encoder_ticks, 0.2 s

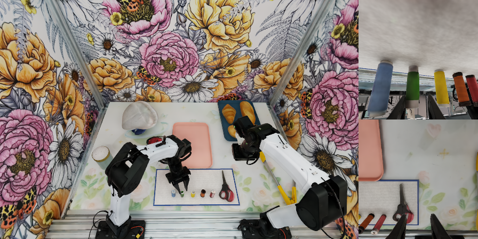R joints 20 83 72 -69 3 20, 260 -219 150, 17 0 -99, -1 -100 0, 33. L joints -42 112 75 -70 34 -61, 149 43 59, -56 -25 -79, 40 -92 0, 30. Camera -131 53 886, 65 0 -76, 0 -100 -1
2276,2995,2862,1259,2084,2276,33,1572,3325,2899,1256,2435,1354,30

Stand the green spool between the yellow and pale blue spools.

2276,2995,2862,1259,2084,2276,34,1604,3332,2952,1190,2422,1386,30
